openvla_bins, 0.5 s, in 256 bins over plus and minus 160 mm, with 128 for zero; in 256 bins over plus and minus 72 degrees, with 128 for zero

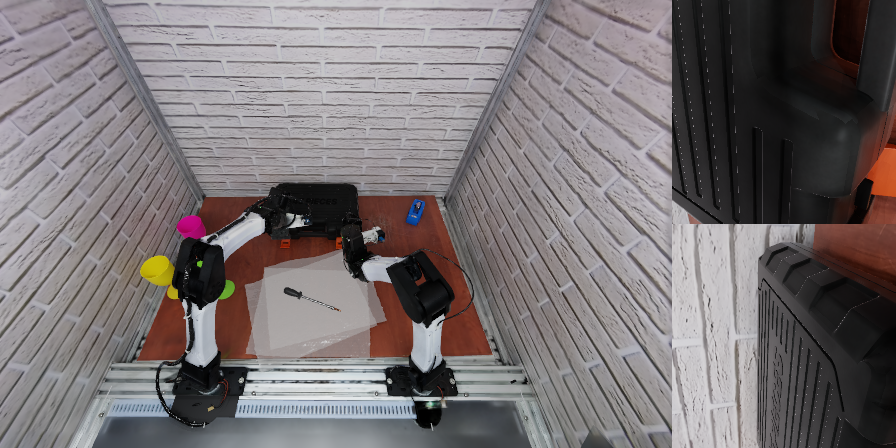R 53 1 976, -3 -57 82, 1 82 57, 77. L -199 -5 1009, 3 5 100, 2 100 -5, 81. Camera 891, 1 -63 -78

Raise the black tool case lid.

128 128 128 128 128 128 211 128 129 129 128 128 128 216
